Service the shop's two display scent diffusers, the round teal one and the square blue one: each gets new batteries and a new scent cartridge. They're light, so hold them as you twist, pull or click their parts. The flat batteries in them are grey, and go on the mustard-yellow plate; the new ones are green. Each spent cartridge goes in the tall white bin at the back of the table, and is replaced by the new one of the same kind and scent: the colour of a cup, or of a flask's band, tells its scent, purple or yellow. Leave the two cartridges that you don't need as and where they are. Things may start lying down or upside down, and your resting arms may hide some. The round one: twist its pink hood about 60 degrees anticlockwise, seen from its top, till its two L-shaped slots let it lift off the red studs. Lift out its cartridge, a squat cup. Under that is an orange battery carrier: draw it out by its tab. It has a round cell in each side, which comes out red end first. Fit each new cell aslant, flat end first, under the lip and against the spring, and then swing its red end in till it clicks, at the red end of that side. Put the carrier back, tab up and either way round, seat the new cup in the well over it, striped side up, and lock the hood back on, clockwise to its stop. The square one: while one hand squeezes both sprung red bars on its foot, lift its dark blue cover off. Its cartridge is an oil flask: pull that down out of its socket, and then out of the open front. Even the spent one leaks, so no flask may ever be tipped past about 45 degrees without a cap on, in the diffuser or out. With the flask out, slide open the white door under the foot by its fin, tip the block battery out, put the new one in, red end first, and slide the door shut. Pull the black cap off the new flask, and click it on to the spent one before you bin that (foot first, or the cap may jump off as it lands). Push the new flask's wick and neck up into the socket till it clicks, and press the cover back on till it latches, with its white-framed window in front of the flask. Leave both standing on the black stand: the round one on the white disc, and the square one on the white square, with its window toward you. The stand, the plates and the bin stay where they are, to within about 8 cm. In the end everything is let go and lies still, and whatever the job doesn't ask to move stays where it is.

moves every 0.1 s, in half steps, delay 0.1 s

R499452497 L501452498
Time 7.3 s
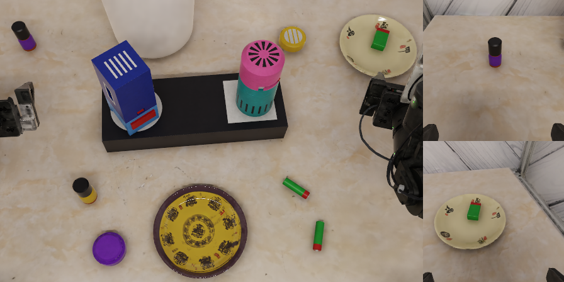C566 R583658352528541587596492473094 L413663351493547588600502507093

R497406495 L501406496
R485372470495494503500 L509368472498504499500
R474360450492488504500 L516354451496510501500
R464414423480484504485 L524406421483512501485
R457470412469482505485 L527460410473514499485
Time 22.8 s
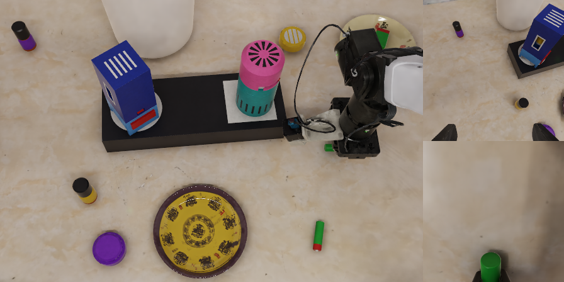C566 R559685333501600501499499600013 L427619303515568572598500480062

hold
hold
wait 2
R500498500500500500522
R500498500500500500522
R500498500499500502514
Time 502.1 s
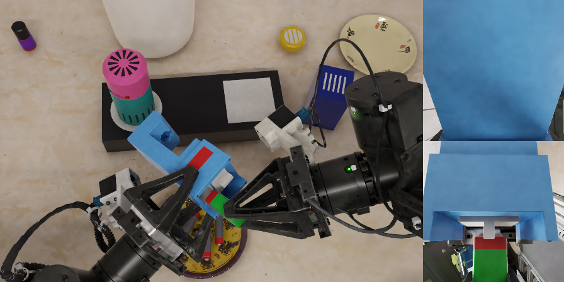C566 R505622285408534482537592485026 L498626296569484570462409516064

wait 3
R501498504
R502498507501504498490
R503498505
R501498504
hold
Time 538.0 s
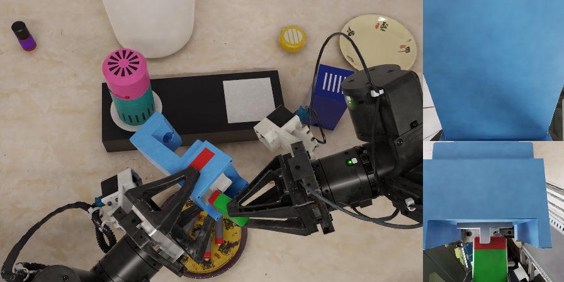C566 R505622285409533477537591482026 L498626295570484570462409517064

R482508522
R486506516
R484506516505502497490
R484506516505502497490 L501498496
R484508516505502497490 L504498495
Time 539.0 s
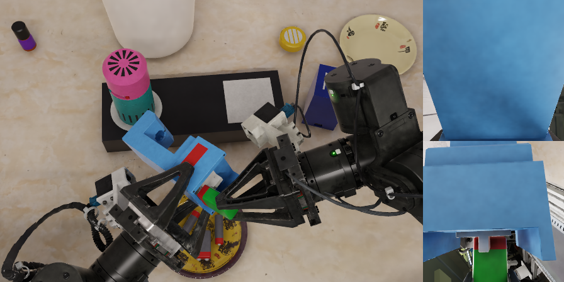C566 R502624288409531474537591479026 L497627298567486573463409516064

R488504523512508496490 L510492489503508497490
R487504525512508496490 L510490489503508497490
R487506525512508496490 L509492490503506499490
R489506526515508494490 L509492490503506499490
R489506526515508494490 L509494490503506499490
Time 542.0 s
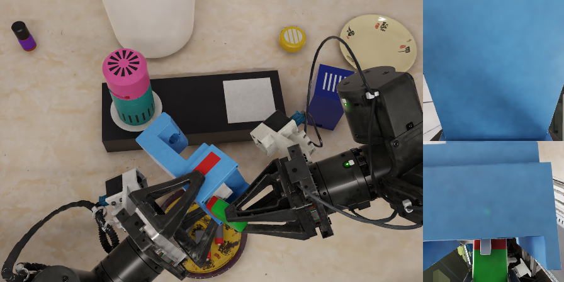C566 R505622284409532474538590479026 L500626294573483567463409517064

R503494511511506497490 L486506516497490501490
R503494511511506497490 L487504513498492499490
R502492507509504499490 L491502510498494499490
R503492505506502500490 L494500506
R501494503 L494502504
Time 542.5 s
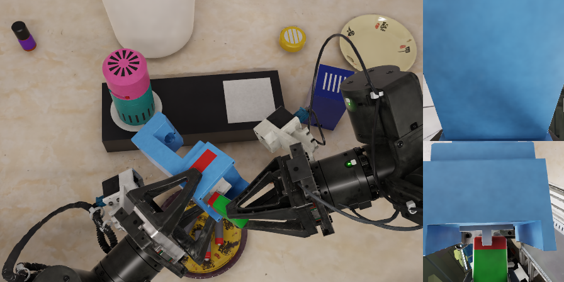C566 R505622285409534477539590482026 L499626295570484569463409516064

L497502501
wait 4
R497498495
R492500491499500504490
R494500492
R494504492
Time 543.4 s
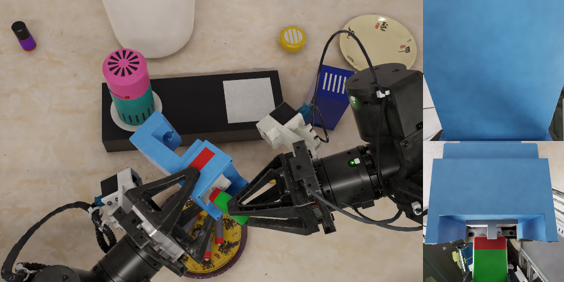C566 R506620286408534480538591484026 L498626296570484570462409516064

R496512494494498500490
R496518492492498498490
R496520492492498498490
R496520492492498498490
R496518492492496498490
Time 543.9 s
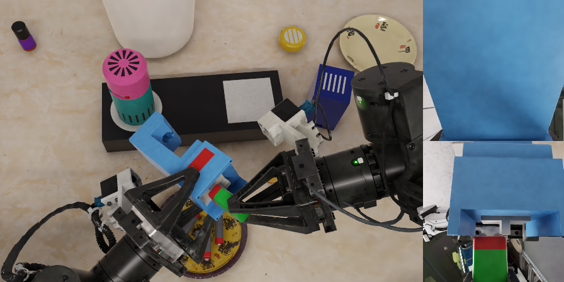C566 R505619286408533481536592485026 L498626295570484570462409516064

R496512494494498498490
R497506497
R499502497
hold
hold
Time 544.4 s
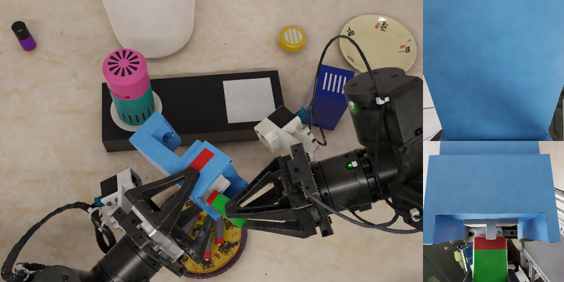C566 R505621285408534479537591482026 L498626295570484570462409516064

hold
R499500497500498500490
R496502494499496502490
R497502495
R497502497
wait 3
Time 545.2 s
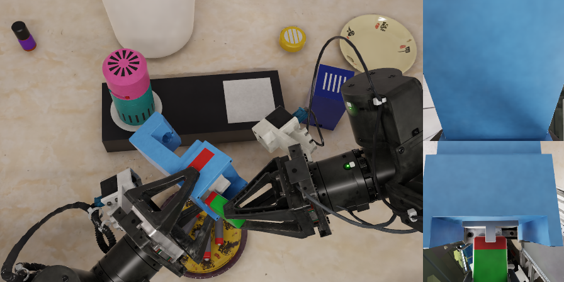C566 R504622285408534478537591483026 L498626295570484570462409516064

hold
hold
hold
hold
hold
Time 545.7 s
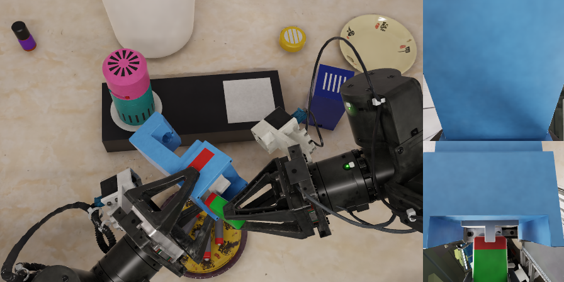C566 R504622285408533478537591483026 L498626295570484570462409516064

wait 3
R502502501501500498490
R496504505
R492506512
R487508515
R484504518
R489498515506502502490
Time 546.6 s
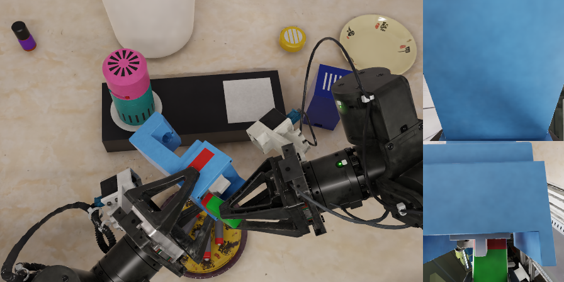C566 R504624285409534476538590481026 L498626295570484570462409516064

R488498517506502502490
R487498519506502502490 L503498499
R487500519 L503498497
R485500520 L506496496
R485500520 L508494494
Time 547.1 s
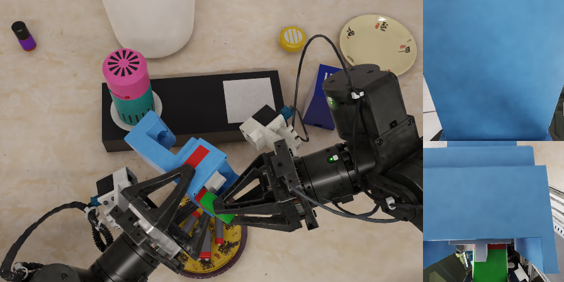C566 R502625287409533475538591482026 L497627297568485572463409516064

R482500522504504499490 L509494492
R486498518504504499490 L511490491501506498490
R486496516506504500490 L512488489503508497490
R489496515508504501490 L514486488503510497490
R489494515509504499490 L514486488503510497490
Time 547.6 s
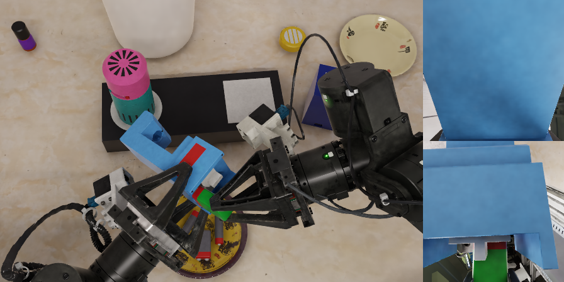C566 R501625288409532475538590480026 L496628298566486574463408516064

R489496515509502499490 L514486488503510497490
R489496515509502499490 L514486488503510497490
R489494513508502501490 L515486486503510497490
R490494511510502501490 L516486484504510495490
R490494511510502501490 L516486484504512495490
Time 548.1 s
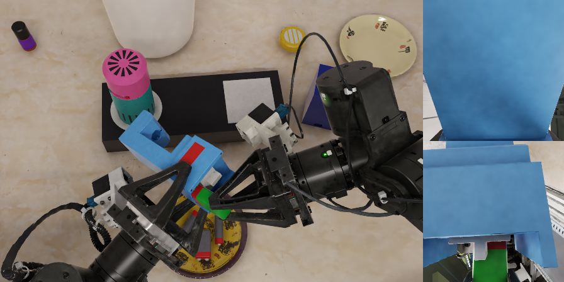C566 R501626288409533475538590480026 L496628298566486574463408515064

R492494512510502501490 L516486484504512495490
R492494512508502501490 L516486484503512497490
R492494512508502501490 L516486484503512497490
R492494512508502501490 L516486484503512497490
R491494510508502501490 L516486484504512495490
R492494510508502501490 L516486484503512497490
R492494512508502501490 L516486484504512495490
R492494512508502501490 L516486484503512497490
R499490504508502501490 L516486484503512497490
R507486498508502501490 L516486484503512497490
R506486500508502501490 L516486484504512495490
R512484496508502501490 L516486484503512497490
R516484495508502501490 L513488487503508497490
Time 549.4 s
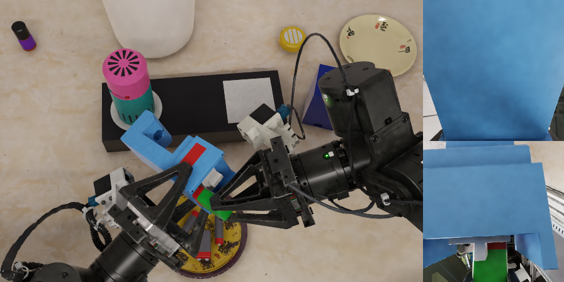C566 R501625288409533475538590480026 L496628298567485573463409516064

R519482494508502501490 L511492491501506498490
R518482495508502501490 L506492494
R518482495506502502490 L502496501
R518482495 L499498504
R518482495 L496500507
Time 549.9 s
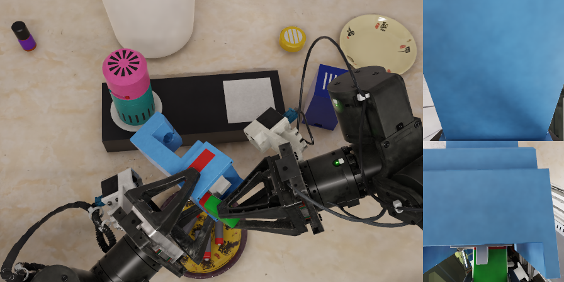C566 R503624285409534475538591482026 L499626295571484569463409517064

R516484497 L493502508498494499490
R511486499 L491504510497492501490
R510488501 L488506511497492501490
R510488501 L488506511497492501490
R510488501 L488506511498492499490
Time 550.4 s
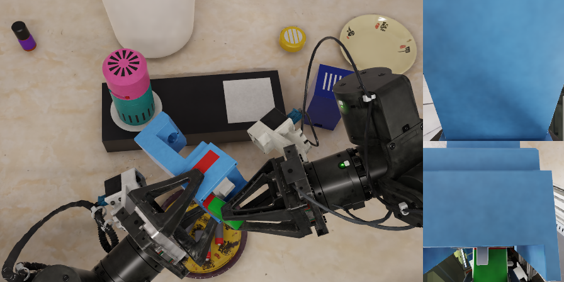C566 R504623285409534476538591483026 L499626295572483568463409517064

R510488501 L488506511498492499490
R508488501 L491506510500494500490
R504488499 L491506508
R503490499 L494506504
R500494500 L497508501
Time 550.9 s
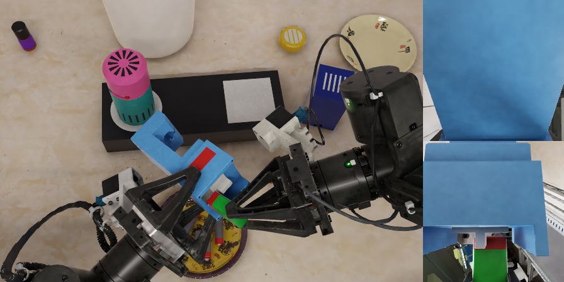C566 R505622285409534477538591483026 L499625295570483569461409517064

L497510501
L497512501
L497510501
L499508502
hold
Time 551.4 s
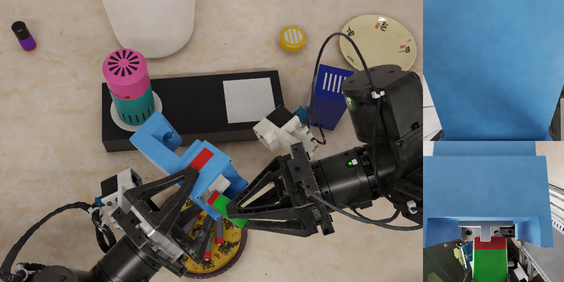C566 R505622285409533477538591483026 L498626295570483570461409516064

hold
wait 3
R502502507
R504502512501502498490
R506502513
R504502506
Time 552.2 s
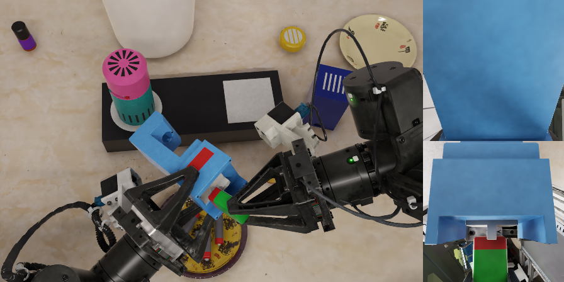C566 R506621286408533477537591483026 L498626296569483570462409516064

R503504503 L501498496
R501506503 L501498496
R501506503 L501498496
R499506502 L501498496
R499506502
R499506502
R499504502
R499504502
R499504502
R499504502
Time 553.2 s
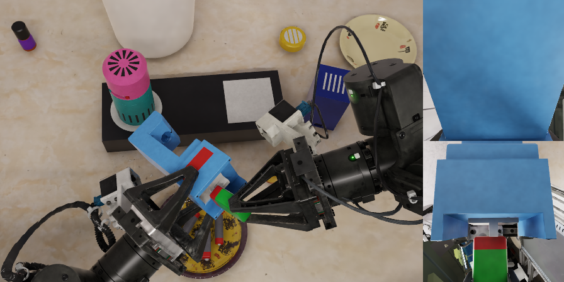C566 R506621286409533477538591483026 L498627296569484570462409516064

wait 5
R501506503
R501510504503502499490
R501508504
R501508504
R501508504
R501508504
R501508504
R501508504
R501508503
R501508503
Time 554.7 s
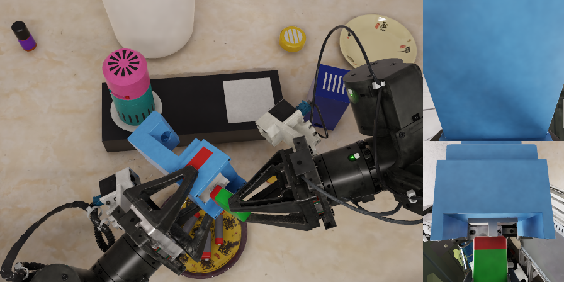C566 R506621287409533477537591483026 L498627296569484570463409516064

R502506501
R502506501 L503496499
R502504501 L503496499
R502504501 L503496497
L503496497
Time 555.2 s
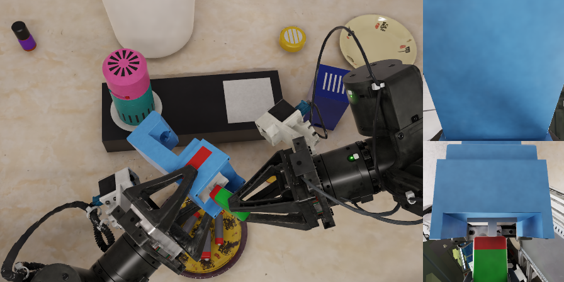C566 R506622287408533478537591484026 L498627296569484571463409516064

L503496499
R499504502 L503496499
R501506504496500499490 L503496499
R495508509 L503496499
R489510513 L503496497
R484512518 L503496497
R480514521 L504496495
R484512518 L507494492
R484512518 L510492489501508498490
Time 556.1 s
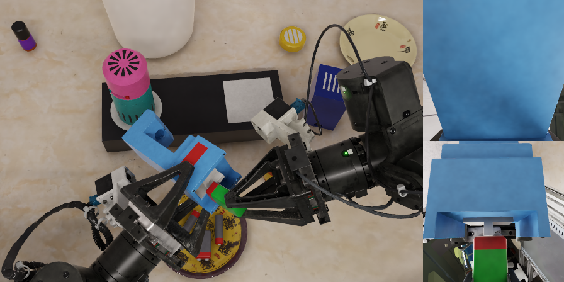C566 R505623288408532476537592483026 L497627298567485573463409515064

R482512522 L511490485501508498490
R480514521 L512490483501510498490
R479512525 L514490484503510497490
R477512526 L515486480503512497490
R477512526505504497490 L518484478504516495490
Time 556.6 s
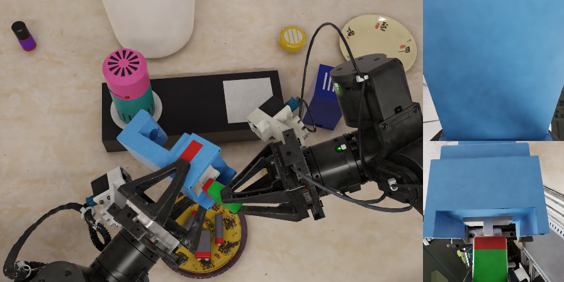C566 R504624290408531475536591481026 L495629299564487576463408515064

R480510523505504497490 L521482475504518495490
R483508520506504496490 L523482474504520495490
R486510518506504496490 L525482470504520495490
R486510518506504496490 L525480470504520495490
R486510518506504496490 L525480470504520495490
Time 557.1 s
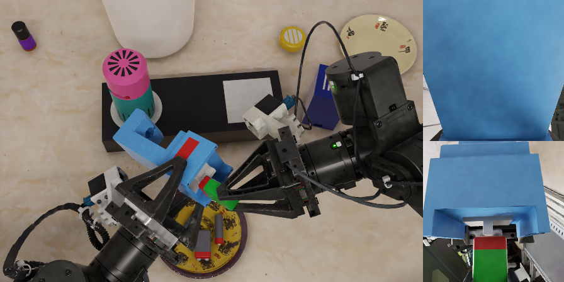C566 R503624291408531475536591481026 L494629300562487577463408514064

R486510518506504496490 L525480470504522495490
R486510518506504496490 L525480468504522495490
R486508518506504496490 L527480469504522493490
R486508518506504496490 L527480469504522493490
R486508518506504496490 L525480468504522493490
R486508518506504496490 L525480468504522493490
R486508518506504496490 L527478469504522493490
R486508518506504496490 L527478469504522493490
R492504510506504496490 L527478469504522493490
R497500501506504496490 L527478469504522493490
R502498494506504496490 L527478469504522493490
R505498491506504496490 L527480469504522495490
R507498492504504495490 L523484474503518497490
R503502499504504495490 L517488480503514497490
R501504498504504495490 L513492487503510499490
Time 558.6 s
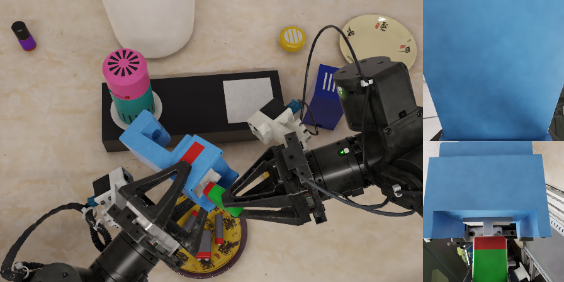C566 R504623288408531475535592482026 L496627298565485574462409515064

R501504498504504495490 L511494491503508499490
R504502495504504495490 L509496492
R503502497504504495490 L506496496
R500504500504502495490 L504498499
R497506503504502495490
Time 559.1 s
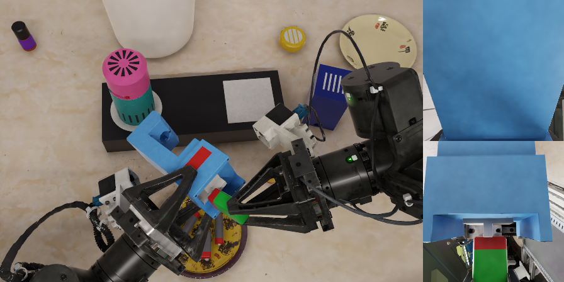C566 R506622286408531476536592482026 L498626296569484570462409516064

R496508507504502495490 L499502504
R496508507504502495490 L499500504
R496506507504502495490 L499500504
R496506507502504494490 L499500504
R497506509501504496490 L498500506
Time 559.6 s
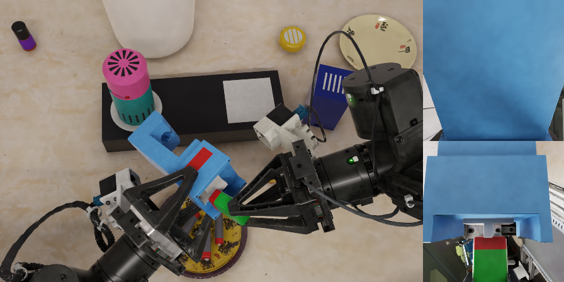C566 R506622286408531476536592482026 L498626296570484570462409516064

R497506509501504496490 L499500504
R497506509 L499500504
R497506509 L499500504
R497504509 L499500504
R497504509 L499498504
R497504509 L499498504
R495504509 L499498504
R495504509 L499498504
R497504509 L499498504
R497504509 L499498504
R497504509 L499498504
R495504509 L499498504
R495504509 L499498504
R497504509 L499498504
R497504509 L499498504
R497504509 L499498504
R497504509 L499498504
R495504509 L499498504
R495504509 L499498504
R497504509 L499498504
R497504509 L499498504
R497504509 L499498504
R497504509 L497498503
R495504509 L497498503
R495504509 L497498503
R497504509
R497504509
R497504509
R495504509
R495504509
R497504509
R497504509
R497504509
R495504509
R495504509
R497504509
R497504509
R497504509
R496504507
R498504508
R498502508
R498502506
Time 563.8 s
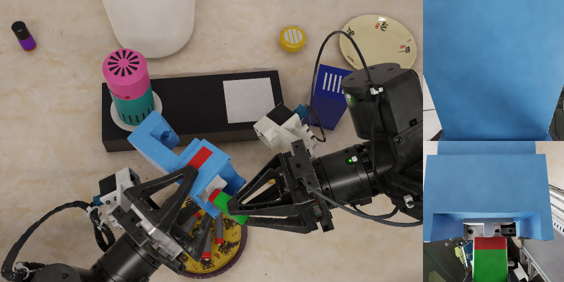C566 R506622286408532476536592483026 L498627296569484570463409516064

R498502506
R498502506
R498502506
R498502506
R499498497503506497490
R501496490505510497490
R496500488505508497490
R490502486
R487502496 L497510501
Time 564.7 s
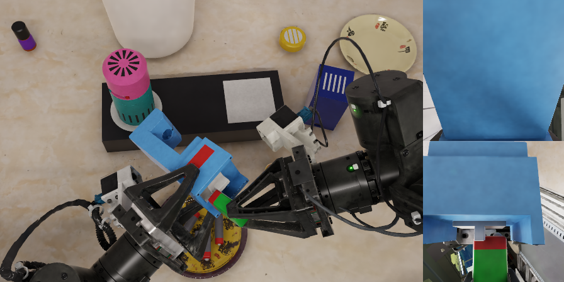C566 R505623285408535481538591485026 L498625296570482569461409515064

R485498499 L494522504496496507490
R491498503 L495522503496496507490
R492496499 L497522501496498507490
R497494501 L498520499496500507490
R503494503 L501518498498502506490
